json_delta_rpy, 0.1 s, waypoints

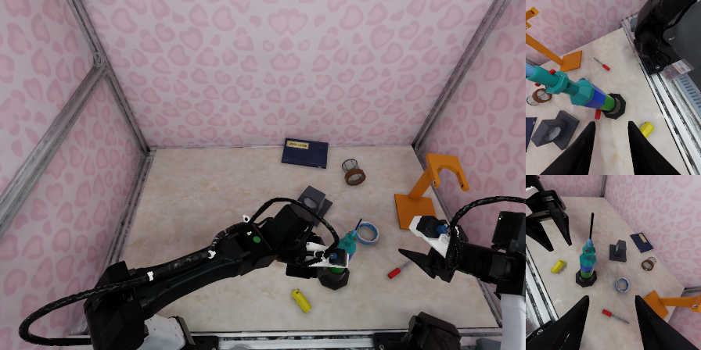R 171 -247 289, 62 52 -58, 76 -57 31, 61. L 161 -63 201, 4 -75 -66, -94 21 -28, 44. Camera -108 85 871, 63 -1 -78, -1 -100 0

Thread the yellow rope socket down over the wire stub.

{"right": {"position": {"x": 0.1, "y": -0.3, "z": 0.2}, "rotation": {"roll": 0.1, "pitch": 0.4, "yaw": 0.1}, "grip": 0.66}, "left": {"position": {"x": -21.4, "y": 22.2, "z": -42.5}, "rotation": {"roll": 19.4, "pitch": -2.9, "yaw": -14.2}, "grip": 0.48}}
